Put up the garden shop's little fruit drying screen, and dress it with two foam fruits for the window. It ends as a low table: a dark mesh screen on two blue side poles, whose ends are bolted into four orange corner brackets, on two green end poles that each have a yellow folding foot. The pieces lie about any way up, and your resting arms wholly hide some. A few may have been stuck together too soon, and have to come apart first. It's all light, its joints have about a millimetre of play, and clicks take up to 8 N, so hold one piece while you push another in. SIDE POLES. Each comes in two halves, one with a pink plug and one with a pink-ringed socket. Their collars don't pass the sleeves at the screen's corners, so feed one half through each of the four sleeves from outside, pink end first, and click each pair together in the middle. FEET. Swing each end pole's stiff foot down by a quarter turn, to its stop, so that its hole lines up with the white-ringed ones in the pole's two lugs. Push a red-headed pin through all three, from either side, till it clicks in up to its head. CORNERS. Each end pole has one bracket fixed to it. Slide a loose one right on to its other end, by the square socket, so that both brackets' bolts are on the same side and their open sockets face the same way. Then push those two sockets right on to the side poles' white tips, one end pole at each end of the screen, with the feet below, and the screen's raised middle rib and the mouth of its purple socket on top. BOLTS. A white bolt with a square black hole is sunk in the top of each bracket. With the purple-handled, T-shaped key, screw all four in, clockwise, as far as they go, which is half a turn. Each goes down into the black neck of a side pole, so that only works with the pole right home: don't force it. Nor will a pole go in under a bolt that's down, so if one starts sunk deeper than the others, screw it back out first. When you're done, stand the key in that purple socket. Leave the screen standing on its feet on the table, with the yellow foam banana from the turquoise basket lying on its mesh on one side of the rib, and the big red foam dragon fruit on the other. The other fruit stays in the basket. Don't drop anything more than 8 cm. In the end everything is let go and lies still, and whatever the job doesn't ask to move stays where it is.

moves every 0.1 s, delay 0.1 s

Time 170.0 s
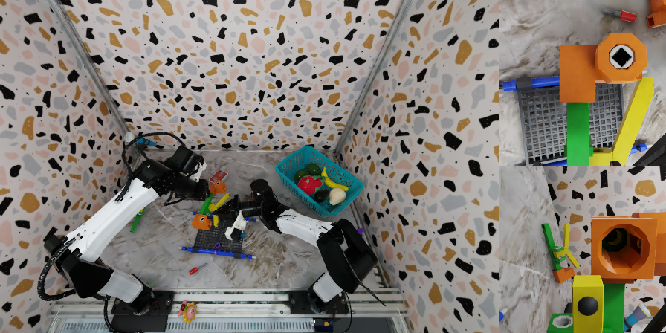C550 R474671340402521495478404518010 L466661354530589534595476480039

hold
hold
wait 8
L504509503
L506517506499500499500
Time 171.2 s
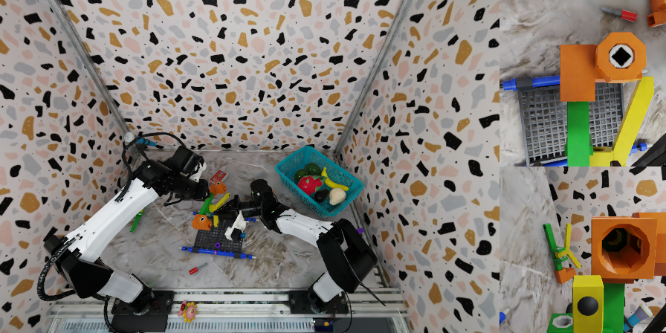C550 R474672340403522495478404519010 L466662354530589534595476480039

L508520507
L507513507
L508510509
L508511509
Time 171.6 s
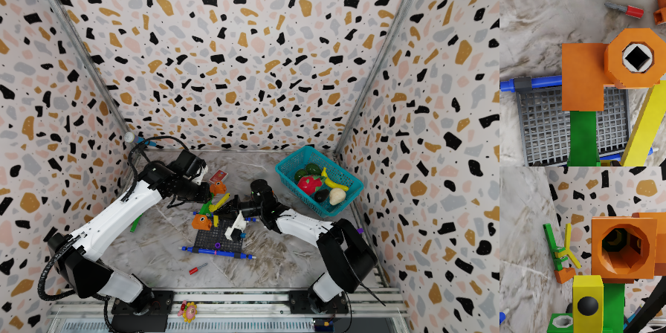C550 R474672340403522495478404519010 L467667355530589533595476480039

L508513508
L507514507
L507512507
L506513506
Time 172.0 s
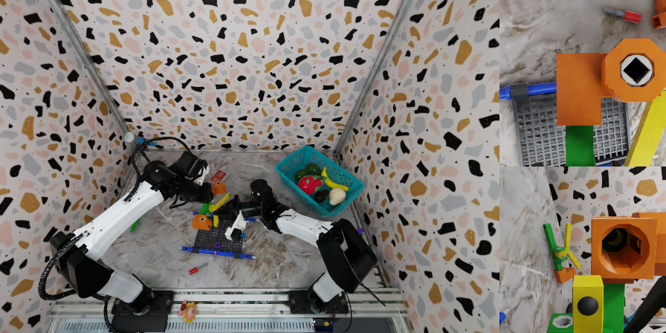C550 R474672340403522495477404519010 L468669357530589534595476480039

L507514506
L506515506
L506513506
L504510505
